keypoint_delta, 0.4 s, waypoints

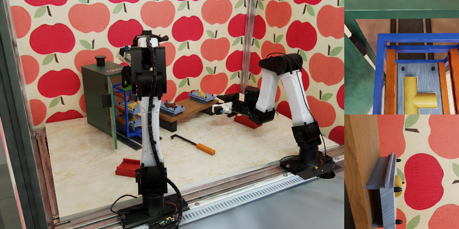R 216 523 1381, -69 0 72, -1 -100 -1, 33. L -168 383 1192, -50 71 50, 71 0 71, 46. Camera 632, 0 40 92, 100 0 0

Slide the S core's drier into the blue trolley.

R508508511498511497497502500 L503499498488502487511502509
